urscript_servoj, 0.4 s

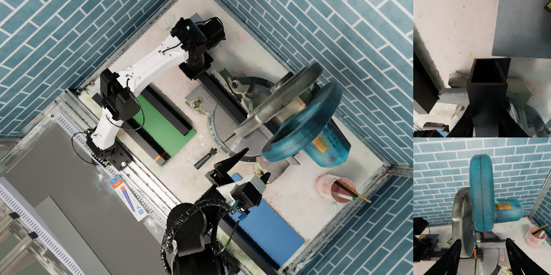R joints 58 86 100 -36 59 21, 323 -69 453, 98 -6 -20, -7 -100 -5, 63. L joints -6 136 131 -85 5 -93, 451 239 115, -1 -8 -100, 100 -6 -1, 30. Camera 280 24 909, 3 4 -100, 70 -71 0
servoj([1.0107, 1.5013, 1.7500, -0.6212, 1.0382, 0.3671]) # right
rq_move(81) # right
servoj([-0.0967, 2.3695, 2.2824, -1.4853, 0.0864, -1.6260]) # left
rq_move(172) # left

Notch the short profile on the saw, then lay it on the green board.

servoj([1.0061, 1.5083, 1.7443, -0.6425, 1.0574, 0.3569]) # right
rq_move(78) # right
servoj([-0.0971, 2.3695, 2.2825, -1.4853, 0.0854, -1.6265]) # left
rq_move(255) # left
